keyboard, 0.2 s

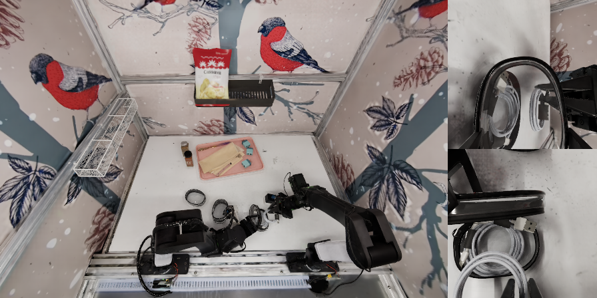R 214 833 327, -64 76 2, 6 2 100, 9. L 131 829 280, 71 34 62, 39 -92 5, 71. Camera 887, 0 76 65, 100 1 0

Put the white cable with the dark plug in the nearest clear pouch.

R> a14 f2 s1 q1 j1 x4 L> x5
